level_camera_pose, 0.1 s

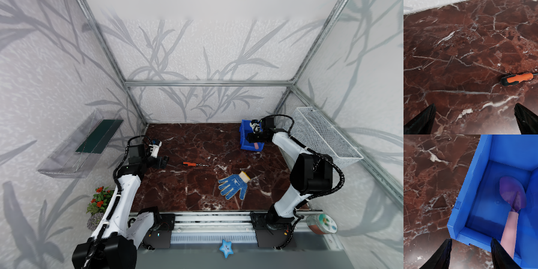R 344 660 513, -16 83 53, 98 7 17, 48. L -242 622 345, 19 72 67, 96 -1 -27, 92. Camera 789, 0 77 64, 100 0 0
R586665378484583553598507517048 L440655336519572567596499473092

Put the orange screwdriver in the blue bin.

R564662371467579551587505549053 L440655336519572567596499473093
